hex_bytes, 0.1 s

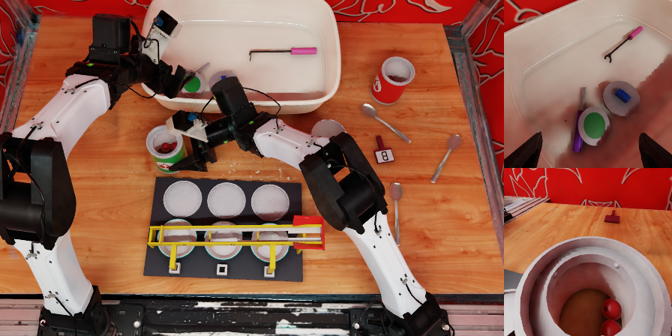R -153 820 370, -92 30 -25, -26 2 97, 76. L -145 735 540, 51 63 59, 76 -1 -65, 87. Camera 860, 3 93 37, 100 -3 0

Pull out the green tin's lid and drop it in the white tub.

80080080080080080099D800800800800800800015
